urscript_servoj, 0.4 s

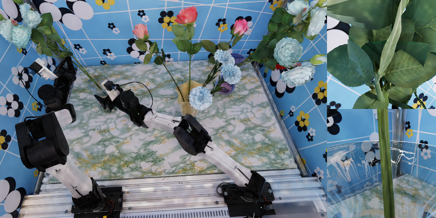R joints 53 161 133 31 -1 0, 454 300 153, 59 80 5, 80 -60 0, 72. L joints 19 106 57 73 27 -51, 503 402 310, 93 -15 35, -34 -72 61, 18. Camera -88 29 827, 53 -1 -85, -5 -100 -2
servoj([0.9331, 2.8113, 2.3238, 0.5386, -0.0094, 0.0028]) # right
rq_move(56) # right
servoj([0.3370, 1.8586, 0.9954, 1.2681, 0.4649, -0.8934]) # left
rq_move(206) # left

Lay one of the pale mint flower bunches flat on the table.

rq_move(91) # right
servoj([0.3274, 1.8689, 0.9957, 1.2764, 0.4526, -0.8877]) # left
rq_move(204) # left
